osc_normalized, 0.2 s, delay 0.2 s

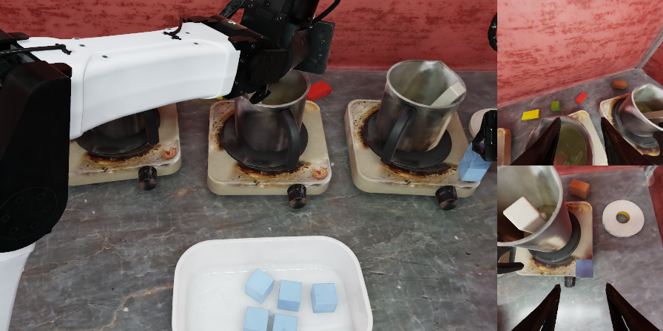R 376 -345 138, 58 1 -81, -2 -100 -3, 55. L 502 -59 233, 86 -31 -40, -33 -94 2, 48. Camera -85 29 599, 67 -2 -74, 0 -100 2

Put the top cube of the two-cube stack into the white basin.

[0.001, 0.003, -0.004, -0.002, 0.003, 0.005, -0.23, -0.001, 0.002, 0.000, 0.000, 0.000, 0.000, -0.07]
